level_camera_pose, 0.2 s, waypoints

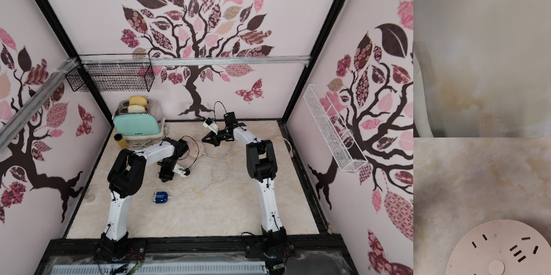R -23 768 626, -90 44 6, 21 31 93, 0. L -231 854 455, -38 92 -5, 1 -5 -100, 56. Camera 869, -1 77 64, 100 1 0
R494692406410544506521531593000 L442713364462592495501495400056

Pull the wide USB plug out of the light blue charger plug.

R494692407411544507522531593000 L443711366468595500501500400056
